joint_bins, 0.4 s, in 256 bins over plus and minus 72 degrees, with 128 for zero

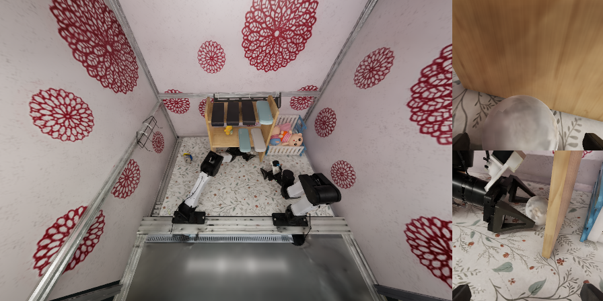R joints 6 91 7 66 -20 -5, 322 -214 86, 86 43 -27, 45 -89 -1, 91. L joints -31 154 107 25 38 14, 510 -129 31, 30 -91 -28, -95 -31 -1, 91. Camera -161 52 878, 63 3 -78, 2 -100 -2

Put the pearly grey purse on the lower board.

128 128 128 128 128 128 255 127 133 137 124 126 127 255
